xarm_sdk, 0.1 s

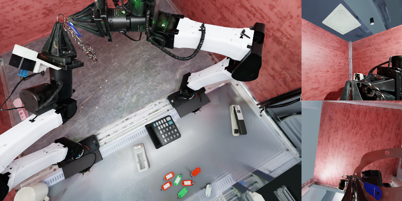R 226 6 433, 38 92 12, 17 6 -98, 2. L 214 48 437, 48 -55 68, -76 -65 1, 2. Camera -142 -30 714, 27 -12 -95, -47 -88 -2
right.set_servo_cartesian([225.8, 5.7, 433.0, -83.2, -7.5, -23.2])
right.set_gripper_position(16)
left.set_servo_cartesian([214.1, 48.0, 436.5, 0.4, -46.9, 130.1])
left.set_gripper_position(15)

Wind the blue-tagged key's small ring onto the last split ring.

right.set_servo_cartesian([224.9, 4.7, 434.9, -82.5, -7.8, -23.0])
right.set_gripper_position(0)
left.set_gripper_position(0)
